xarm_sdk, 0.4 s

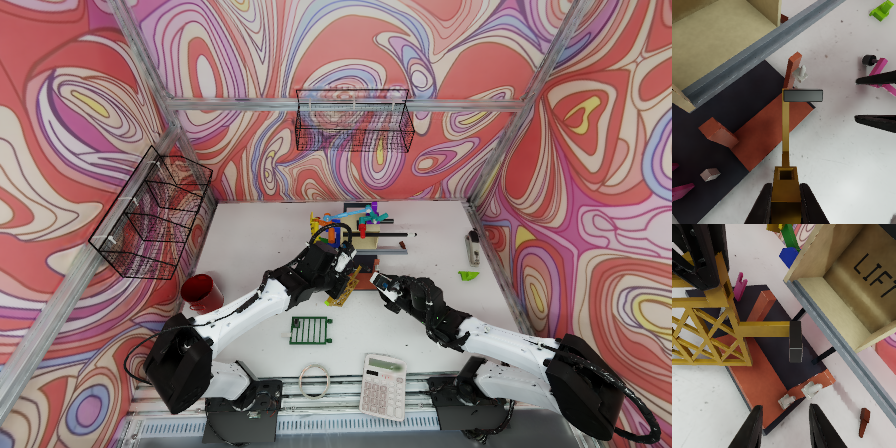R 272 -85 142, 75 54 -39, 67 -57 48, 29. L 275 28 163, 44 -55 -71, -71 -69 10, 16. Camera -123 65 890, 64 -2 -77, -2 -100 1
right.set_servo_cartesian([272.1, -84.7, 141.6, 129.1, -52.0, 93.5])
right.set_gripper_position(270)
left.set_servo_cartesian([274.8, 27.8, 163.0, 171.9, -44.3, -40.2])
left.set_gripper_position(148)

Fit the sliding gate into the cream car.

right.set_servo_cartesian([281.8, -72.2, 162.6, 122.4, -54.2, 99.9])
left.set_servo_cartesian([274.6, 27.8, 162.8, 172.0, -44.3, -40.2])
left.set_gripper_position(0)
